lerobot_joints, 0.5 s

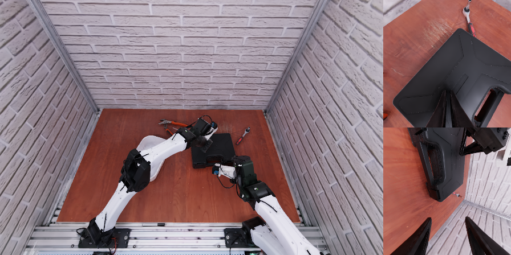R joints 18 48 31 -23 16 -76, 278 -267 141, 78 -5 -63, 63 -4 78, 59. L joints -46 140 127 -40 -1 0, 428 -146 87, 41 -42 -81, -72 -69 0, 5. Camera -104 -48 901, 62 -1 -79, 0 -100 2
{"right_j1.pos": 17.9, "right_j2.pos": 48.1, "right_j3.pos": 30.6, "right_j4.pos": -22.6, "right_j5.pos": 16.1, "right_j6.pos": -76.4, "right_grip.pos": 70, "left_j1.pos": -46.4, "left_j2.pos": 140.3, "left_j3.pos": 126.8, "left_j4.pos": -40.0, "left_j5.pos": -0.8, "left_j6.pos": 0.4, "left_grip.pos": 6}

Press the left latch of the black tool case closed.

{"right_j1.pos": 17.0, "right_j2.pos": 48.0, "right_j3.pos": 30.7, "right_j4.pos": -28.7, "right_j5.pos": 10.2, "right_j6.pos": -80.5, "right_grip.pos": 71, "left_j1.pos": -45.6, "left_j2.pos": 130.8, "left_j3.pos": 120.5, "left_j4.pos": -44.7, "left_j5.pos": -0.5, "left_j6.pos": 1.1, "left_grip.pos": 47}
